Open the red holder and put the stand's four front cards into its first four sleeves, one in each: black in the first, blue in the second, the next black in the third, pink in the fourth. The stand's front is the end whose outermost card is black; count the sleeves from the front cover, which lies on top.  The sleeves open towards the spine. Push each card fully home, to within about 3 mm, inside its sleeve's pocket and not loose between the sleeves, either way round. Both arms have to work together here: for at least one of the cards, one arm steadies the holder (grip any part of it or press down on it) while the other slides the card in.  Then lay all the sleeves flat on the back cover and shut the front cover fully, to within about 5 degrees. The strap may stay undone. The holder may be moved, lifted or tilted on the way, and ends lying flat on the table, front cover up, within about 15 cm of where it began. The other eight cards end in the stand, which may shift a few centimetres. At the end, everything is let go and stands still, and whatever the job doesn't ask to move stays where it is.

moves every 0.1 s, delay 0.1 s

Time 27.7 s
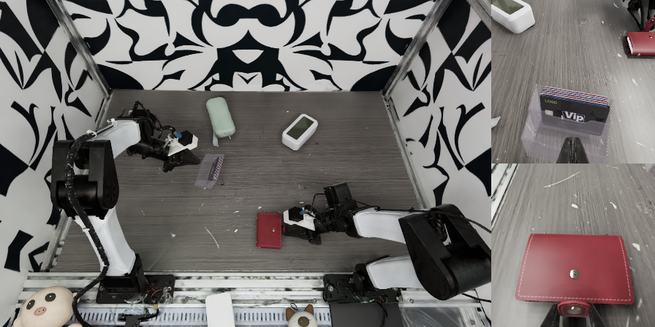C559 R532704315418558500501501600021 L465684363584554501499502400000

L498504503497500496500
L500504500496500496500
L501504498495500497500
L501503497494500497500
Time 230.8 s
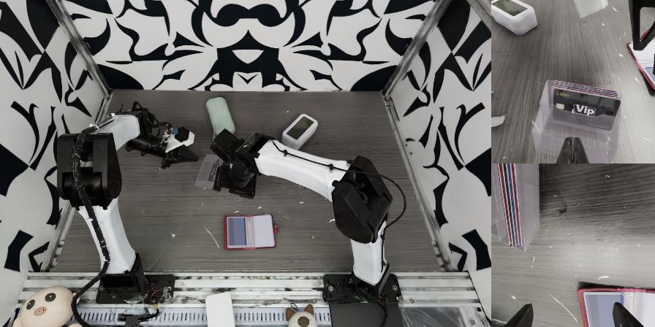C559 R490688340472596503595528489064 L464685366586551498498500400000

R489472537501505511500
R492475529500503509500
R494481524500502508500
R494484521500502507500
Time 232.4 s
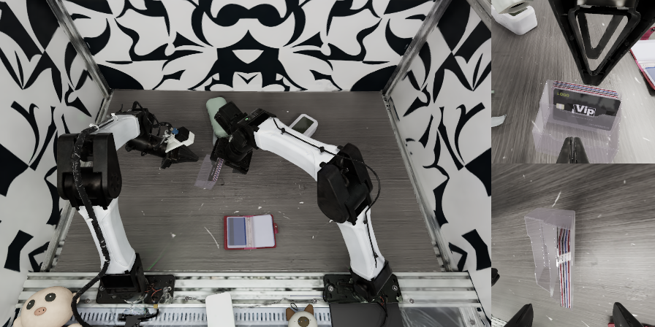C559 R485686358461592505590539480064 L464685366586551498498500400000

R499483508502500504500
R499485507502500504500
R499488504501500503500
R500493500
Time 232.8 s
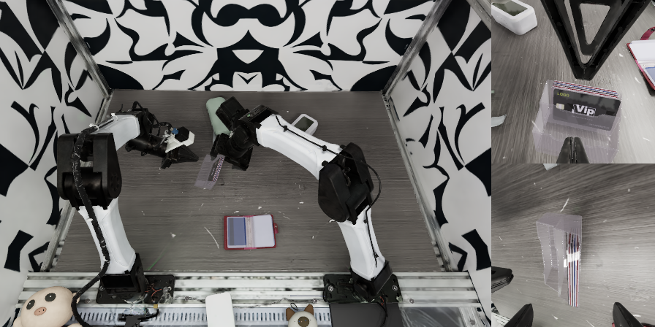C559 R485684361459591507588542479064 L464685366586551498498500400000

R499494498
R499495499
R500495500
R500496500
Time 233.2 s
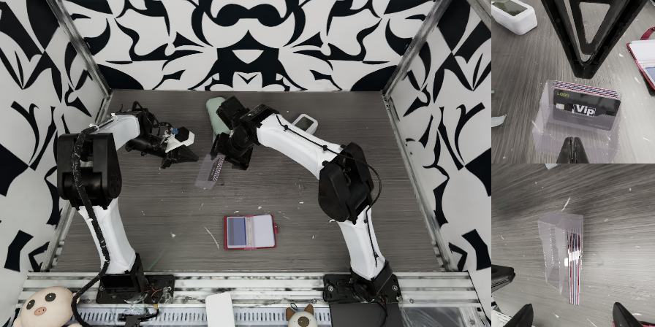C559 R485683361458591506588542479064 L464685366586551498498500400000

R500496500
R500496500
R500496500
R500497500
R500497500
R500497500
R500497500
R500497500
R500497500
R500498500
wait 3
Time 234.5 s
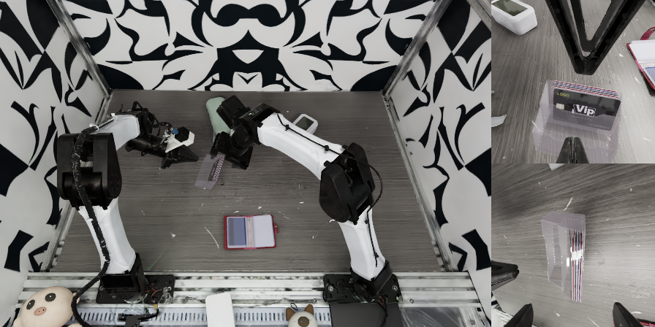C559 R485682361458590506588543479064 L464685366586551498498500400000

hold
R500503499500500499476 L506510498500501500500
R499506499500500499476 L511519496500503500500
R500507499500501500488 L516528493499504500500
R500509499 L518534490498504500500
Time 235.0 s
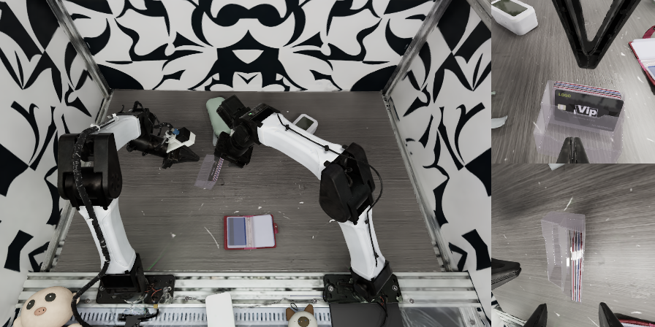C559 R484682361458590507588543480041 L466687366586551498496502400000

R501509499 L513530492497503500500
R500508500 L506528495497501500500
R499507500501502500500 L502525498
R499508499 L500526497
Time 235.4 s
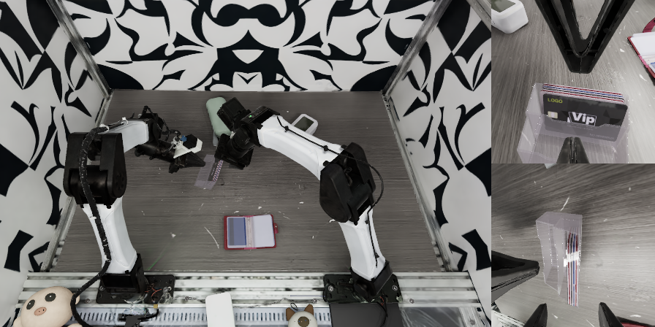C559 R485684360458590507588543480041 L468692365586551496494503400000

R499508499500503500500 L498529497496500500500
R498508499500503500500 L497528496496500500500
R498507498500503500500 L496527496497500500500
R498507498 L496524495
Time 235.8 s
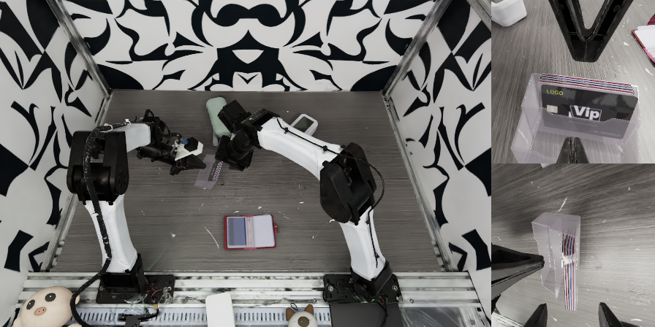C559 R485686360457590507588543479041 L468696365586551496494502400000

R498505498 L496520496
R498505498 L495521495
R498506497 L494524495497500501500
R498507497500502499500 L493527495497500501500
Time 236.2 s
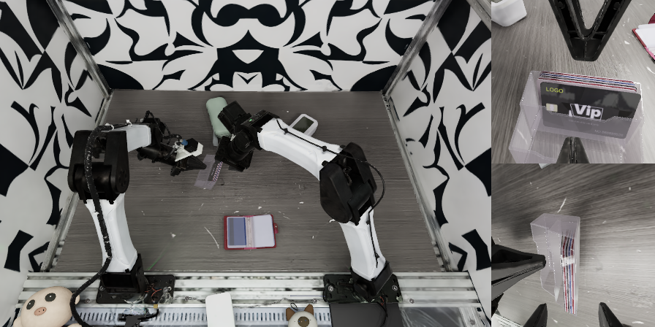C559 R485687360457590507587544478041 L469697365587550496494503400000

R498506497 L492528495497501502500
R498505498 L492528495497501503500
R499505498 L492528495496501505500
R500505498 L492528495496501506500
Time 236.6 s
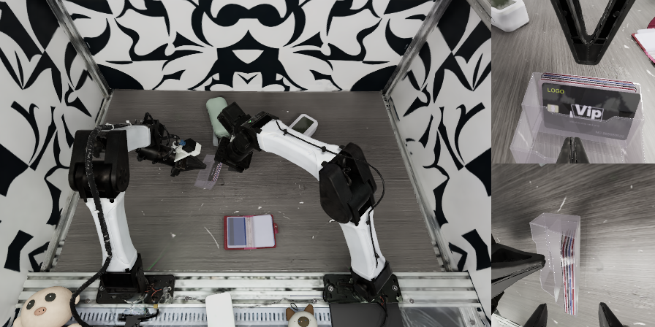C559 R484687360457590508587544478041 L468697365589546496494503400000

R500506497 L492529495496501507500
R500504498 L492529495496501507500
R500502499 L492529495496501507500
L492529495496501507500
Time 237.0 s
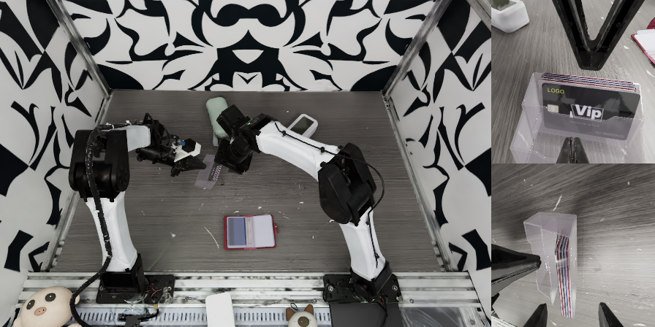C559 R484689359458590508588543477041 L468697365589546496494503400000

L492529495496501507500
L492529495496501507500
L492529495496501507500
R496505501 L492529495496501507500
R491511503501501501500 L492529495496501507500
R489516503 L492529495497501507500
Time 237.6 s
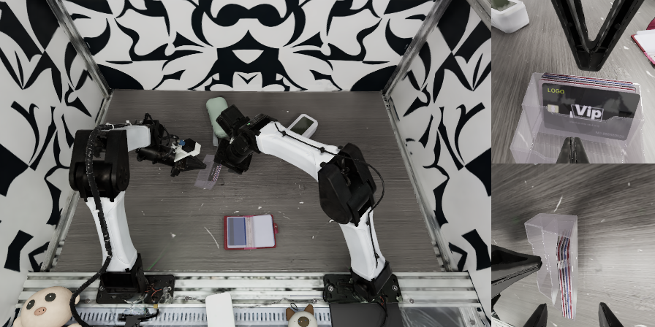C559 R484688360457590509587543477041 L468697365589545496494503400000

R489522502 L492529495496501507500
R492527501 L492529495496501507500
R494530502 L492529495496501507500
R496530502497500497500 L492529495497501508500
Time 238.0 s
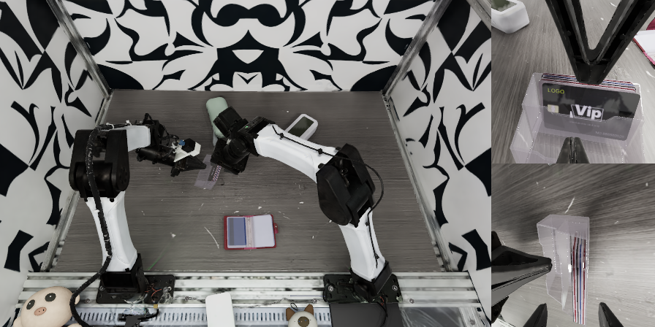C559 R481689360455588512585547477041 L468697365589545496494503400000

R498532501497500497500 L492529495497501508500
R499533499496499496500 L492529495497501508500
R499530499497499496500 L492529495496501508500
R502529498496499496500 L492529495496501508500
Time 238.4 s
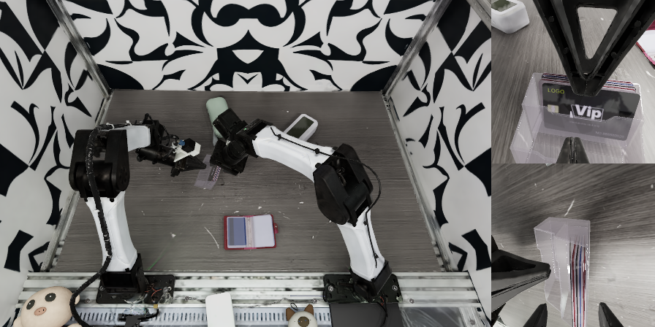C559 R480691361455588512586547477041 L468697365589545496494503400000

R504528497496499496500 L492529495497501508500
R505527496496499496500 L492529495497501508500
R505525497496499496500 L492529495497501508500
R504522498497499497500 L492529495497501508500
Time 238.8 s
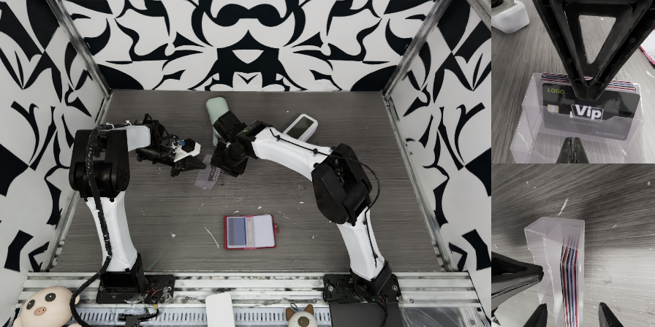C559 R481693360456589511586545477041 L468697365589545496494503400000

R504520499497499497500 L492529495496501508500
R504520499497499497500 L492529495496501508500
R503517499498499498500 L492529495497501508500
R503517500498499498500 L492529495497501508500
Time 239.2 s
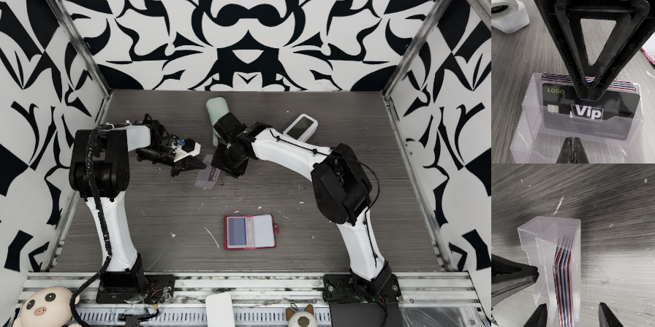C559 R481694359456589510586545477041 L468697365589545496494503400000

R503517500498499498500 L492529495497501508500
R502514501 L492529495496501508500
R501514501 L492529495497501508500
R501513500498499498500 L492529495497501508500
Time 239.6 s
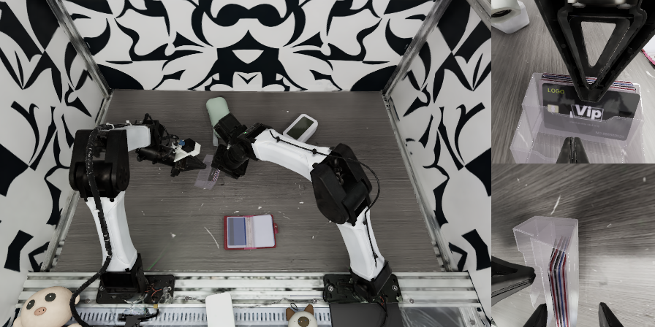C559 R481695359457589510586545477041 L468697365589545496494503400000

R501512499 L492529495497501508500
R501506499 L492529495497501507500
L492528495497501508500
L492529495496501508500
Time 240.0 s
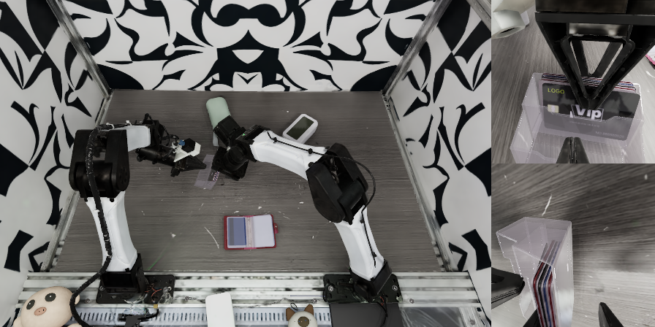C559 R481698359458590509587543477041 L468697365589545496494503400000

L492527495497501508500
L492527495497501508500
L492527495497501508500
R502500499 L492527495497501508500
L492527495497501508500
L492527495497501508500
L492527495497501508500
L492527495497501508500
L492527495497501508500
L493527495497501508500
L492527495497501508500
L492528495497501508500
R501500500 L492527495497501508500
R502501500 L492527495497501508500
R502501500 L492527495497501508500
R502501500 L492527495497501508500
R502501499 L492527495497501508500
R502501499 L492527495497501508500
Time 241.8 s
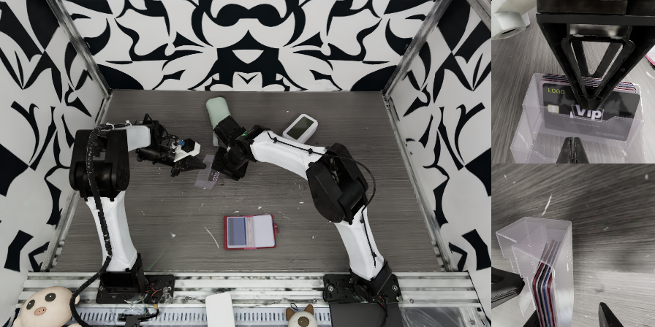C559 R481698359457590509587544477041 L468697365590544496494503400000

R502500499 L492527495497501508500
R502499499 L492527495497501508500
R502499499 L492527495497501508500
R502499499 L492527495497501508500
R502499499 L492527495497501508500
R502499500 L492527495497501508500
R502499499 L492527495497501508500
R502499499 L492527495497501508500
R502499499 L492527495497501508500
R502499499 L492527495497501508500
L492527495497501508500
L492527495497501508500
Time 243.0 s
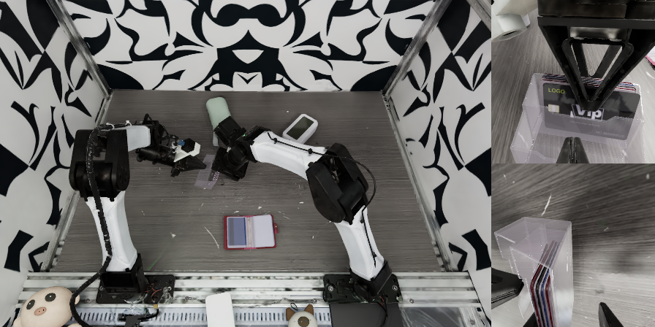C559 R481699359457590509587544477041 L469697365590544496494503400000

L492527495497501508500
L492527495497501508500
L492528495497501508500
L492527495497501508500
R502498500 L492527495497501508500
R502497500 L492528495497501508500
R503496500 L492527495497501508500
R503495500 L492528495497501508500
R503495500 L492527495497501508500
R503494500 L492528495497501509500
R503494500 L492528495497501509500
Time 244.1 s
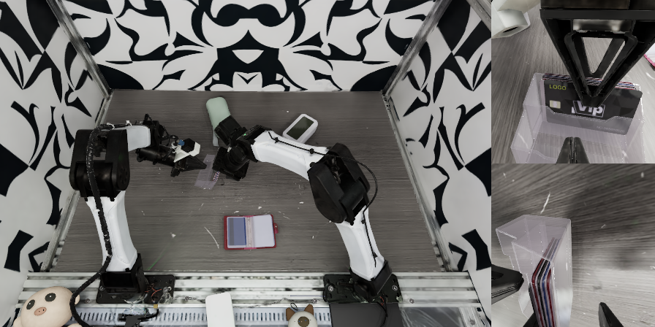C559 R482698359457590508587543478041 L469697365590543496494503400000

R503494501 L492527495497501509500
R503496501 L492528495497501509500
R502497501 L492528495497501509500
R501498501 L492528495497501509500
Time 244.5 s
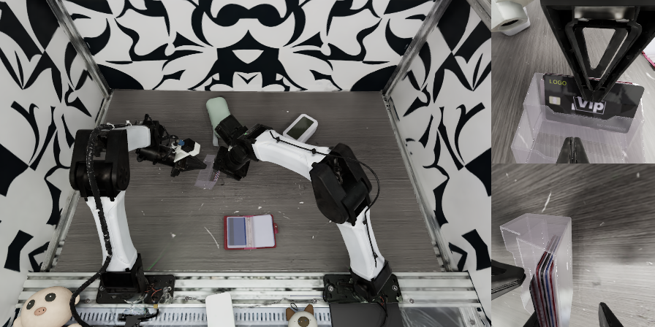C559 R483696358457590508587543478041 L469697365590543496494503400000

R501498501 L492528495497501509500
R501499501 L492527495497501509500
R501499501 L492528495497501509500
L492528495497501509500
L492527495497501509500
L492527495497501509500
R501498501 L492528495497501509500
R501497501 L492528495497501509500
R502496501 L492528495497501509500
R502495501 L492528495497501509500
R503496500 L492528495497501509500
R503496500 L492528495497501509500
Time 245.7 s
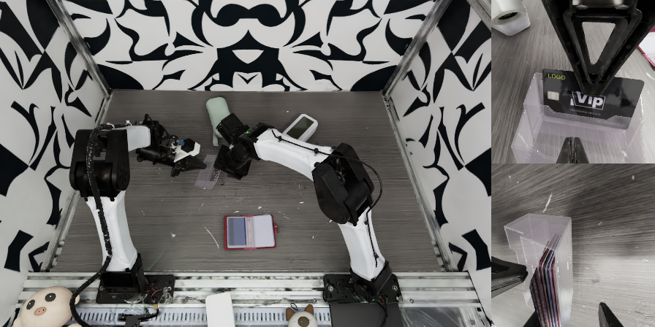C559 R483695359457590508587544477041 L469697366590543496494503400000

R503497499 L492528495497501509500
R503497499 L492528495497501509500
R503498499 L492528495497501509500
R503498498 L492528495497501509500
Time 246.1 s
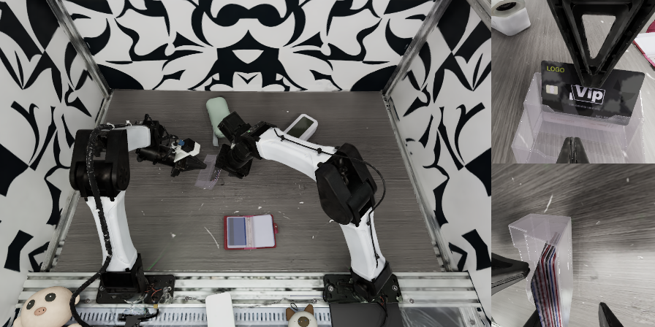C559 R485693359457590509587544477041 L469697366590543496494503400000

R503498498 L492528495497501509500
R502498498 L492528495497501509500
L492528495497501509500
R498500500 L492528495497501509500
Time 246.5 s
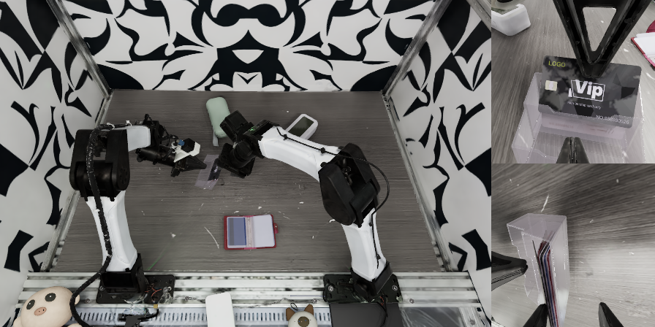C559 R486692358458590508587543476041 L469697366590543496494503400000

R497501500 L492528495497501509500
R496501500 L492528495497501509500
R496501500 L492528495497501509500
R496501500 L492528495497501509500
R496501500 L492528495497501509500
R496501500 L492528494497501509500
R497501500 L492528495497501509500
R497501500 L492528494497501509500
R497501500 L492528495497501509500
R497501500 L492528495497501509500
R497501501 L492528494497501509500
R498501501 L492528494497501509500
R498501501 L492528495497501509500
L492528495497501509500
R496497501500500500460 L492528494497501509500
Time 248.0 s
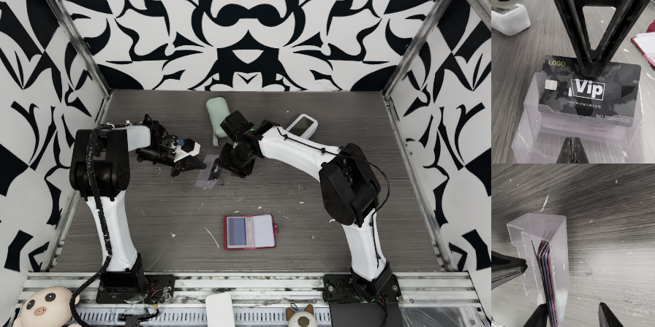C559 R486692358458590508587543477041 L469697366590543496494503400000

R493494502500500500460 L492528495497501509500
R493494502499501498482 L491528494497501509500
R497500499496502495500 L492528494496501509500
R495502500496502495500 L492528494496501509500
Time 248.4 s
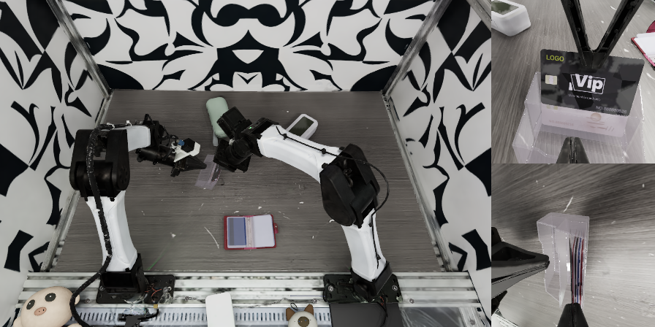C559 R483688360454588511586547479000 L469697366590543496494503400000

R494504500496502496500 L492528494497501509500
R494505498497501498500 L492528494497501509500
R495505498 L492528494496501509500
R495504499 L492528494496501509500
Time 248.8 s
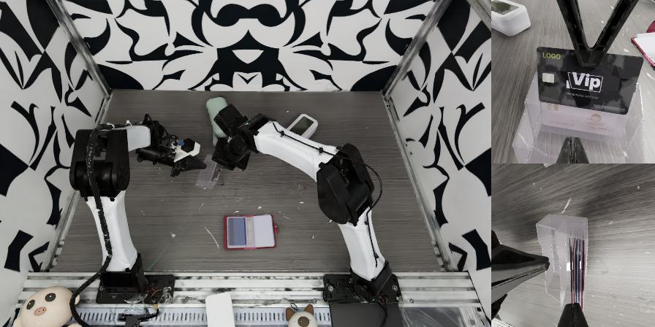C559 R482688360457590510587544478000 L469697366590543496494503400000

R495504500 L492528494497501509500
R494504499 L492528494497501509500
R495504499 L492528494497501509500
R495503500 L492528494496501509500
R496502500 L492528494496501509500
R497500500 L492528494497501509500
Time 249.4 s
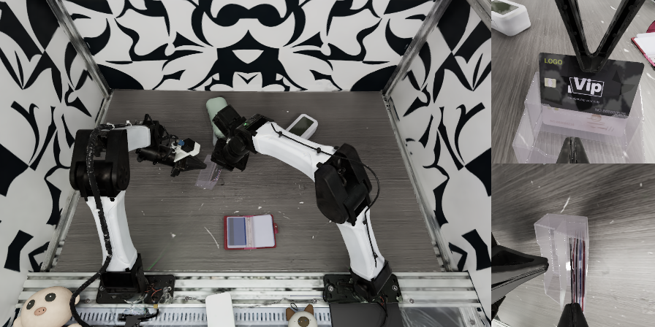C559 R482689360458590509587543477000 L469697366590543496494503400000

R498499500 L492528494497501509500
R499498500 L492528494496501509500
R499498500 L492528494496501509500
L492528494497501509500
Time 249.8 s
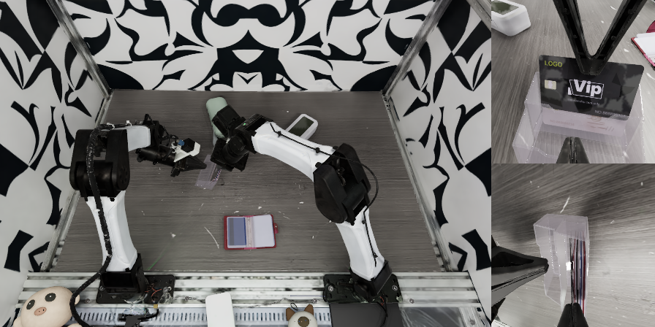C559 R481689360458590509587543477000 L469697366590543496494503400000

L492528494497501509500
R501496499 L492528494497501509500
R503492499 L492528494497501509500
R505487499 L493520494496501509500
R507482499 L495512494496501509500
R509475499 L497503493496501509500
R511468498 L499495493497501509500
R512458498 L496483494497501509500
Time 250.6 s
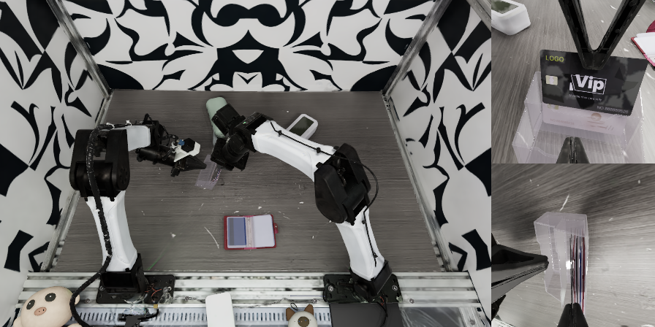C559 R482687359459591507588542476000 L468697365589546496494502400000

R511449498 L495473495497500507500
R509454499503500502500 L498474496498500504500
R508463500503500502500 L500478497
R509475500503500502500 L500487496
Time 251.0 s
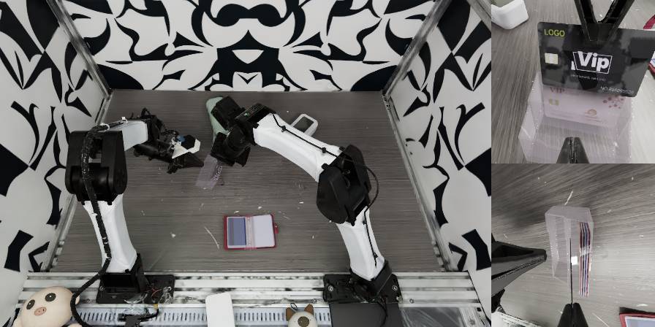C559 R483679359459591507588541476000 L467692365586551495494501400000

R508481501 L501491497
R506482502503500502500 L501491498
R506481502503500503500 L501491498
R505483502503500503500 L501492499
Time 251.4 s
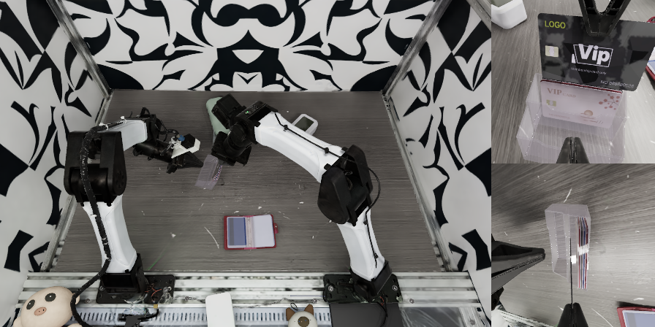C559 R484678358460592506588540475000 L467692364586551494494499400000

R503487502503499502500 L501493500
R502496501 L501495501
R500505500 L501498500
R500507499
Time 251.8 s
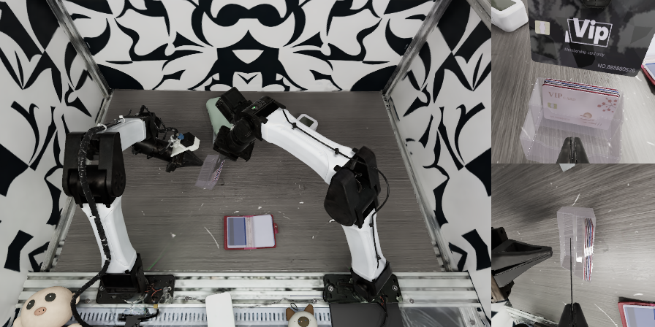C559 R485673359458590509587543477000 L467690364586551495494499400000

R499507500
R499505500
R499504501
R499504500
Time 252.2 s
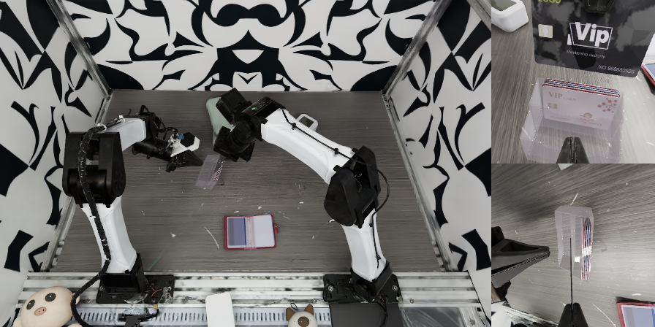C559 R485673359458590509587543477000 L467690364586551495494499400000

R499504501
R499504501
R499503501
R499503501
R499503501
R499503500
R499503500
R499503500
R499503500
R500502500
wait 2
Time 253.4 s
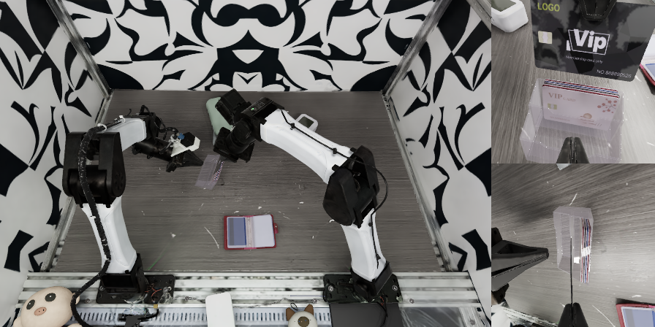C559 R485674359458591509588542477000 L467690364586551494494499400000

hold
R504497492500497507500 L503487496500500498540
R509495485500494514500 L505474491500499497540
R513490478501491521500 L508465484500498496540
R509472482505490528500 L511461479499497495540
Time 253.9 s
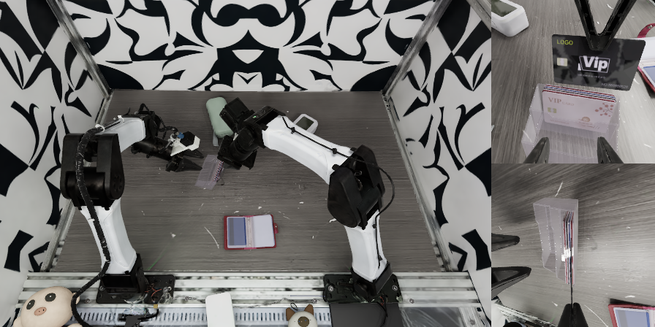C559 R490683353456590501587543476000 L468684363586551496494502400046

R501461487509489533500 L515472472497495492540
R497462487510488534500 L518483469496493490525
R498469484509487533500 L520493468497492488509
R500473482508486532500 L520495473499491488500
